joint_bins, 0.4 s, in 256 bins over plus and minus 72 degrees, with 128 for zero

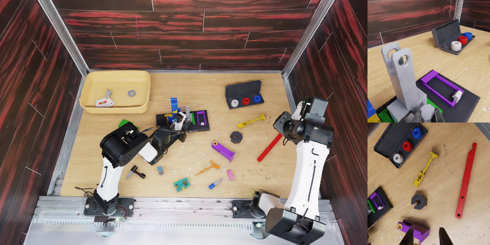R joints -21 63 73 -67 -12 22, 261 -360 259, 57 1 -82, -50 -78 -36, 26. L joints -42 121 40 72 -3 -1, 376 -13 75, 77 -62 -16, -62 -78 0, 14. Camera -137 -15 981, 49 2 -87, 2 -100 -1

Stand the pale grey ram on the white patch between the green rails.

128 128 128 128 128 128 69 128 128 128 129 128 128 77
